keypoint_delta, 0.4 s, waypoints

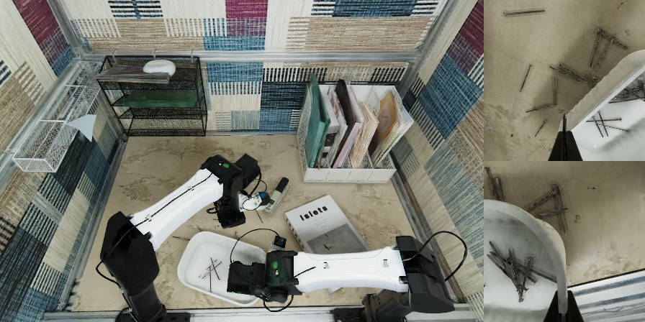R 61 787 203, -4 96 28, 94 13 -32, 5. L -33 725 352, 2 100 1, 31 1 -95, 2. Camera 886, 0 78 62, 100 0 0

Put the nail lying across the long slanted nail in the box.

R499500500506501499497500502 L452544410491499499496500491
